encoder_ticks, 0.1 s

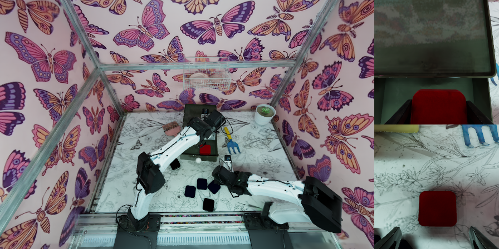R joints 55 77 34 -24 30 51, 218 -135 56, 59 -1 -81, -3 -100 -1, 83. L joints -48 119 122 -65 -24 -36, 378 -21 231, 59 -6 -81, -10 -100 0, 60. Camera -105 61 898, 63 0 -78, -1 -100 -2
2678,2922,2431,1770,2392,2627,83,1498,3397,3431,1307,1776,1633,60

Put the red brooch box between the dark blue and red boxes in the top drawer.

2670,2940,2420,1831,2387,2611,85,1505,3395,3412,1336,1781,1637,18
